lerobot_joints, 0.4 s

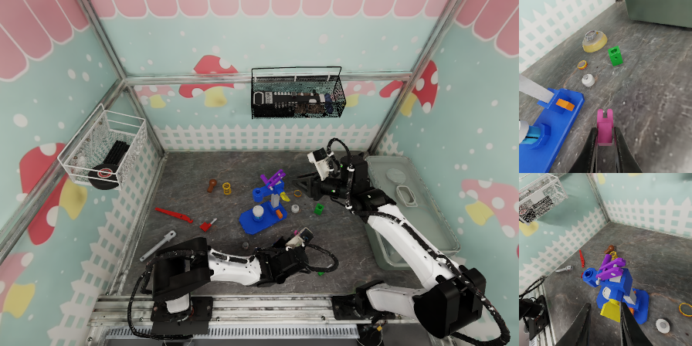R joints 19 73 63 -18 -37 8, 327 -87 292, 48 79 -37, 70 -60 -39, 27. L joints -77 101 50 12 -41 -5, 208 -84 97, 78 -42 -47, -59 -73 -33, 13. Camera -115 47 883, 63 -1 -78, -1 -100 0
{"right_j1.pos": 18.5, "right_j2.pos": 72.9, "right_j3.pos": 62.9, "right_j4.pos": -17.6, "right_j5.pos": -37.2, "right_j6.pos": 7.8, "right_grip.pos": 29, "left_j1.pos": -76.9, "left_j2.pos": 100.9, "left_j3.pos": 49.6, "left_j4.pos": 12.3, "left_j5.pos": -40.9, "left_j6.pos": -5.4, "left_grip.pos": 14}

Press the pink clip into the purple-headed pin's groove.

{"right_j1.pos": 18.5, "right_j2.pos": 72.9, "right_j3.pos": 62.9, "right_j4.pos": -17.6, "right_j5.pos": -37.2, "right_j6.pos": 7.8, "right_grip.pos": 29, "left_j1.pos": -70.5, "left_j2.pos": 86.2, "left_j3.pos": 55.2, "left_j4.pos": -8.6, "left_j5.pos": -29.2, "left_j6.pos": 19.1, "left_grip.pos": 0}
